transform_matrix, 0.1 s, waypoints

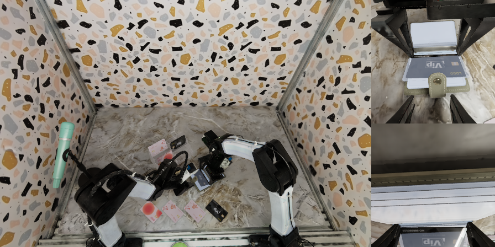R 293 -65 18, -16 28 -95, -90 -43 3, 84. L 258 19 35, 33 -70 -63, -91 -43 0, 44. Camera -129 60 893, 65 -3 -76, -3 -100 2
right matrix: 0.396 -0.904 -0.159 0.293 -0.860 -0.426 0.281 -0.065 -0.322 0.025 -0.946 0.018; gripper: 0.084
left matrix: 0.267 -0.905 0.331 0.258 -0.572 -0.425 -0.701 0.019 0.775 -0.002 -0.631 0.035; gripper: 0.044

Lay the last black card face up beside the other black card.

right matrix: 0.400 -0.903 -0.154 0.296 -0.855 -0.429 0.292 -0.066 -0.330 0.015 -0.944 0.026; gripper: 0.081
left matrix: 0.280 -0.905 0.319 0.255 -0.583 -0.424 -0.693 0.020 0.763 0.008 -0.646 0.030; gripper: 0.045
